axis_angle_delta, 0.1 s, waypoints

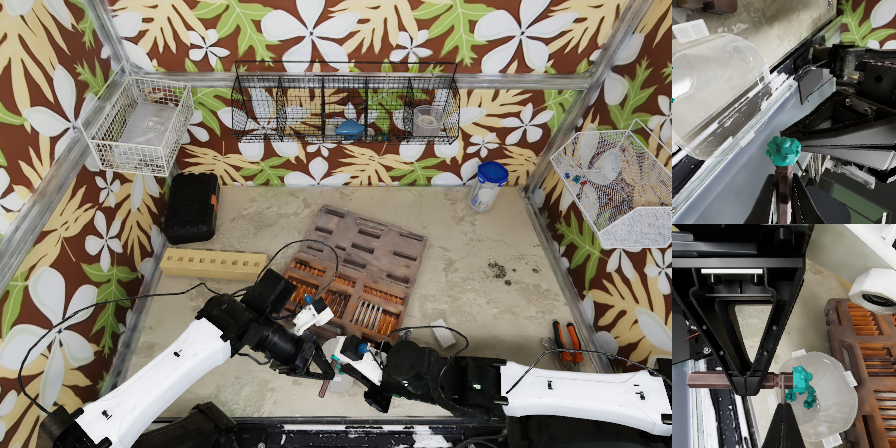R 103 41 174, 30 78 -55, 93 -36 0, 2. L 94 80 183, -29 -75 -59, -20 -56 80, 10. Camera -116 60 885, 63 0 -78, 0 -100 0

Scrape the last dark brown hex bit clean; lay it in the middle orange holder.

right position: 0.2 0.0 -0.2; rotation: 0.82 -0.46 -0.33 0.2; gripper: 0.0
left position: 0.0 -0.1 -0.1; rotation: -0.82 -0.51 0.25 0.6; gripper: 0.0
